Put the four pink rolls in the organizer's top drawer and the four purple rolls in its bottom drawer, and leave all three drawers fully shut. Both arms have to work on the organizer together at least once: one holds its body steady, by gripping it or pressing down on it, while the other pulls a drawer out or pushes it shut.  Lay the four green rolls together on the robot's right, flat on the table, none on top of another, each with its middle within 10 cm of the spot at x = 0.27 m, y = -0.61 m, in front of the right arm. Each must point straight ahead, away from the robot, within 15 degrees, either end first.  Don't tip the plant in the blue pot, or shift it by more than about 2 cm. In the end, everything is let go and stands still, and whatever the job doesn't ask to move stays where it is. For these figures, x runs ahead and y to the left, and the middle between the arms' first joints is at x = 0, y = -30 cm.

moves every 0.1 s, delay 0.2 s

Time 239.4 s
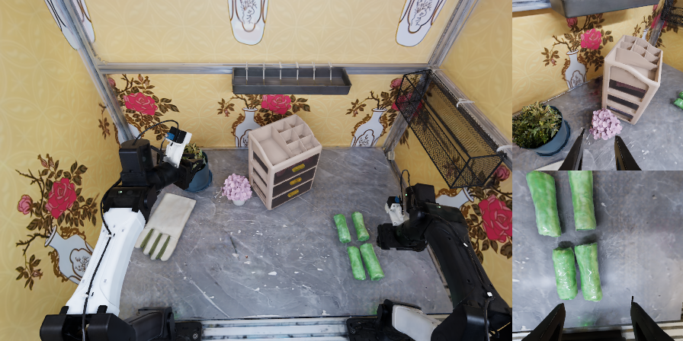C549 R604685338502598520600498497061 L462635378551535579584500446030

R499498497497498501500
R499497498
R500497499
R500497499
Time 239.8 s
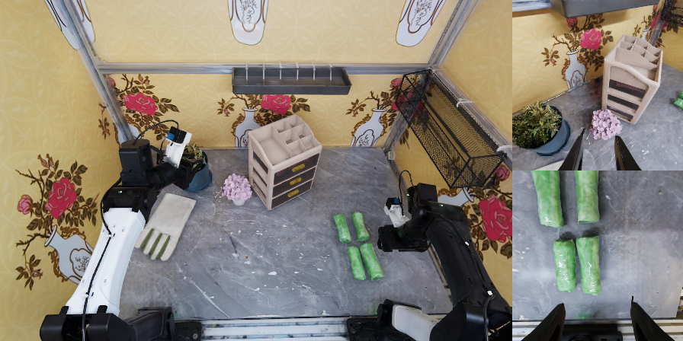C549 R604684336501598517600499502061 L462635378551535579584500446030

hold
hold
hold
hold
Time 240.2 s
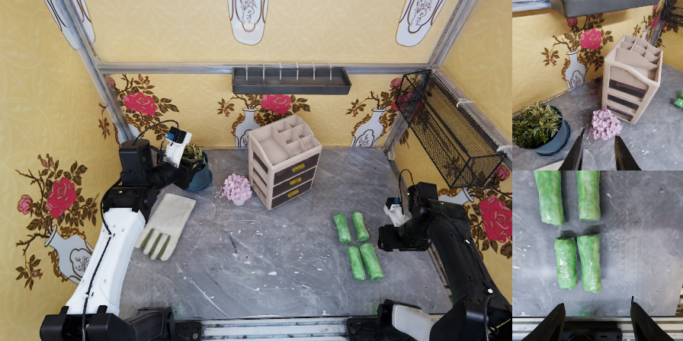C549 R603684336500599516600499502061 L462635378551535579584500446030

hold
hold
hold
hold
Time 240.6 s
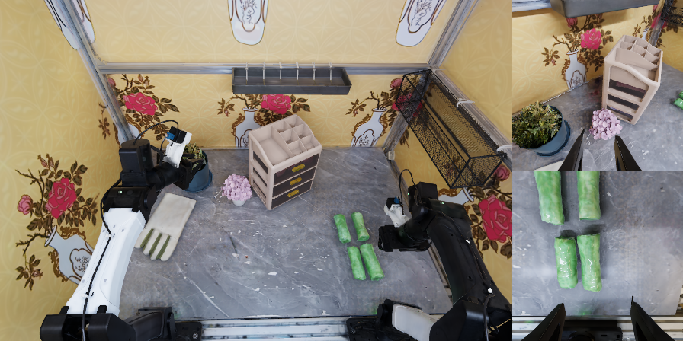C549 R603684336500599516600500502061 L462635378551535579584500446030

hold
hold
hold
hold
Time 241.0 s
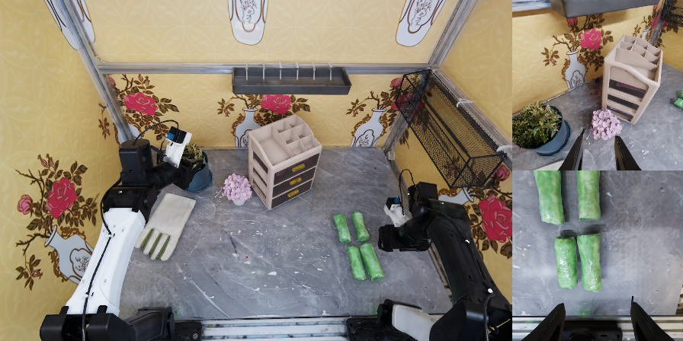C549 R603684336500599516600500502061 L462635378551535579584500446030

hold
hold
hold
hold
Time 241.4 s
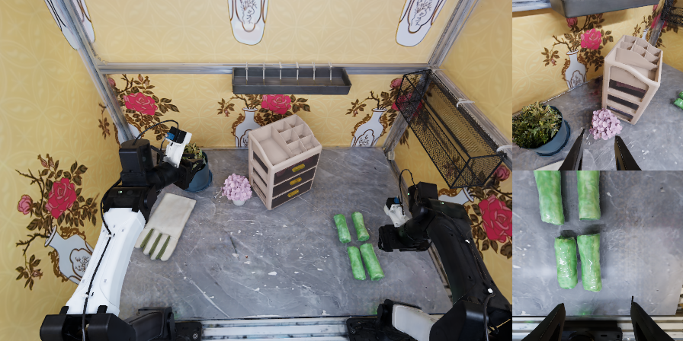C549 R603684336500599516600500502061 L462635378551535579584500446030

done
